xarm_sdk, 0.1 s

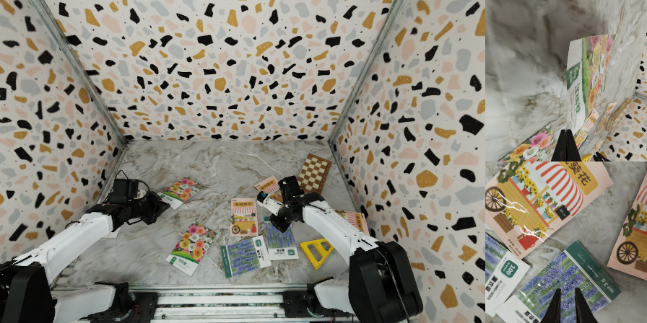R 259 -195 67, 20 26 -94, 78 -63 -1, 14. L 310 220 92, 50 -42 -76, 64 -41 65, 1. Camera -57 -59 797, 64 -2 -77, -1 -100 1
right.set_servo_cartesian([258.6, -195.4, 67.2, -179.4, -19.4, 50.9])
right.set_gripper_position(130)
left.set_servo_cartesian([309.7, 220.0, 91.8, 139.4, 4.0, 54.3])
left.set_gripper_position(7)

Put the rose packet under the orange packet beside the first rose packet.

right.set_servo_cartesian([250.6, -198.1, 69.1, -167.2, -20.0, 43.8])
right.set_gripper_position(138)
left.set_servo_cartesian([288.2, 252.3, 95.6, 140.6, 2.8, 65.1])
left.set_gripper_position(0)
